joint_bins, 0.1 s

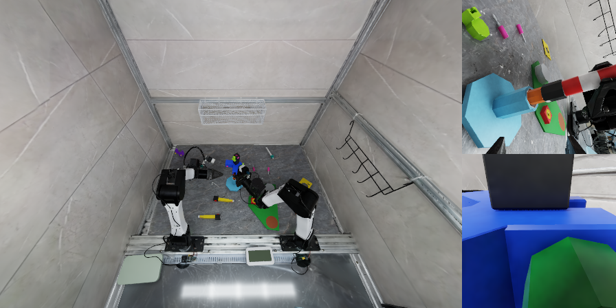R joints 46 112 41 74 9 0, 365 31 180, 80 60 5, 60 -80 0, 20. L joints -2 114 61 -9 76 1, 374 130 112, 9 -98 -20, -46 -22 86, 48. Camera -122 65 910, 65 -1 -76, -1 -100 0

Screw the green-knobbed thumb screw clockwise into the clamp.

128 128 128 128 128 128 0 128 128 128 128 128 128 128
